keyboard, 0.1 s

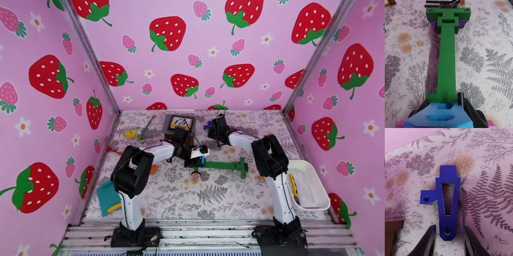R 116 850 666, -20 70 69, 94 33 -6, 36. L 43 816 445, 76 65 -4, -7 3 -100, 40. Camera 885, -1 77 64, 100 1 0

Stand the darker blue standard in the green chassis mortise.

R> f2 w1 x1 L> x40
